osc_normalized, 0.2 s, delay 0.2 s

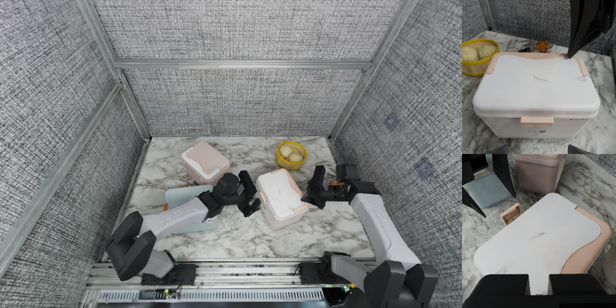R 234 -232 168, 34 69 -64, 89 -45 -1, 0. L 240 -32 152, 29 -85 -44, -94 -34 1, 74. Camera -121 66 900, 63 -1 -77, -1 -100 0

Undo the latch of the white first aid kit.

[0.000, 0.000, 0.000, 0.000, 0.000, 0.000, 1.00, 0.011, -0.026, -0.032, 0.031, 0.017, 0.002, -0.99]
